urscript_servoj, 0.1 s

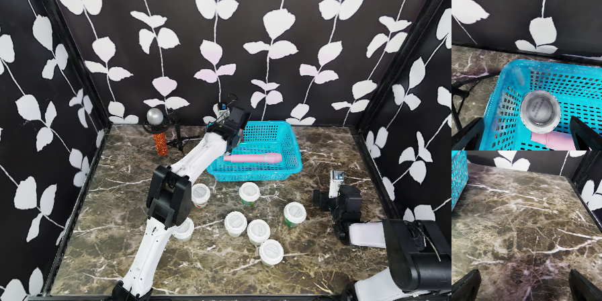R joints 0 88 21 38 6 -5, 372 -326 60, 87 -13 -47, -8 -99 13, 94. L joints -32 138 130 -42 -32 -30, 563 65 145, 73 16 -66, 20 -98 -2, 93. Camera -124 67 879, 64 -2 -77, 0 -100 2
servoj([0.0072, 1.5338, 0.3672, 0.6666, 0.1102, -0.0832]) # right
rq_move(0) # right
servoj([-0.5629, 2.4084, 2.2700, -0.7322, -0.5599, -0.5311]) # left
rq_move(3) # left

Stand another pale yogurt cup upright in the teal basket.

servoj([-0.5853, 2.0451, 1.8390, -0.6900, -0.4393, -0.4760]) # left
rq_move(1) # left
